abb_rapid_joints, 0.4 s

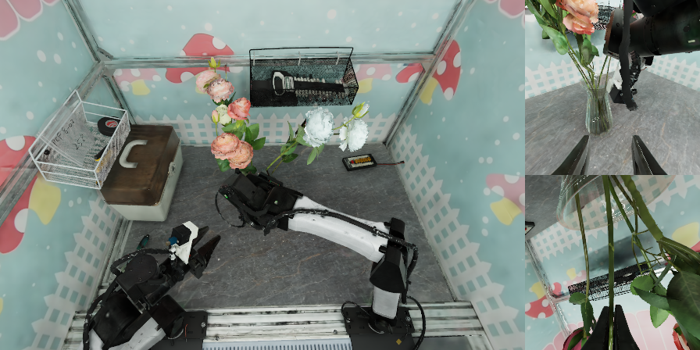R joints 64 108 105 -45 63 -112, 337 28 305, 93 -14 -34, 27 89 37, 4. L joints -40 9 30 -28 -1 0, 160 172 276, 76 -63 -12, -64 -77 1, 35. Camera -126 52 889, 61 -2 -79, -2 -100 1
T_ROB_R: MoveAbsJ [64.2,108.1,104.8,-44.7,63.1,-112.1], vmax, fine, tool0;
T_ROB_R: g_MoveTo 3.9;
T_ROB_L: MoveAbsJ [-39.8,8.8,29.8,-27.9,-0.6,0.3], vmax, fine, tool0;
T_ROB_L: g_MoveTo 35.2;

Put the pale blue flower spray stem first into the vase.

T_ROB_R: MoveAbsJ [62.8,112.6,103.8,-47.1,59.7,-113.6], vmax, fine, tool0;
T_ROB_R: g_MoveTo 0.0;
T_ROB_L: g_MoveTo 36.0;
